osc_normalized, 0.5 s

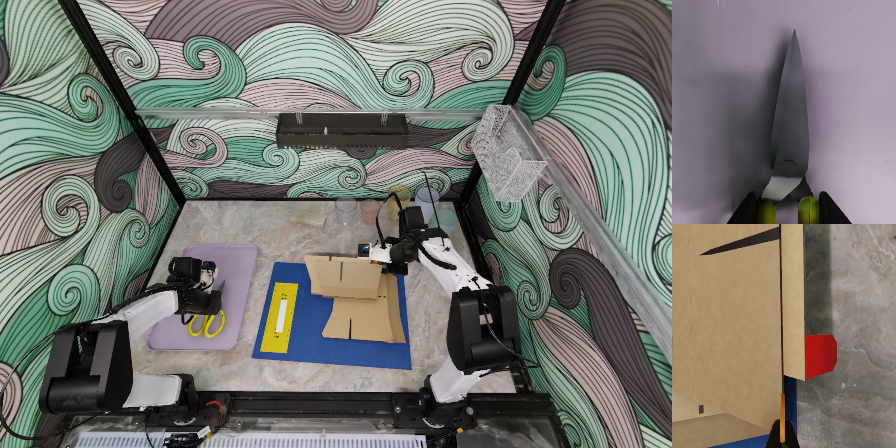R 364 -194 130, 32 40 -86, 95 -6 32, 2. L 272 314 32, 35 -1 -94, -4 -100 0, 34. Camera -127 -68 887, 65 1 -76, 1 -100 0

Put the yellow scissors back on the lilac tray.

[0.000, 0.000, 0.000, 0.000, 0.000, 0.000, 1.00, -0.001, 0.001, -0.057, 0.006, 0.004, -0.001, 0.59]
